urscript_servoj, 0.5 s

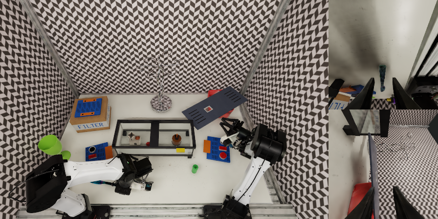R joints -30 126 47 86 -80 -85, 413 -350 123, 64 77 1, -2 1 100, 39. L joints -61 88 46 -58 -10 37, 116 151 39, 5 22 -97, -99 16 -2, 35. Camera -119 -37 889, 63 0 -78, 0 -100 -1
servoj([-0.5174, 2.1912, 0.8126, 1.4932, -1.3968, -1.4855]) # right
rq_move(151) # right
servoj([-1.0673, 1.5290, 0.8052, -1.0187, -0.1717, 0.6492]) # left
rq_move(161) # left

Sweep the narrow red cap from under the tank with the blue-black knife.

rq_move(149) # right
servoj([-1.0656, 1.5282, 0.7991, -1.0409, -0.1769, 0.6495]) # left
rq_move(160) # left
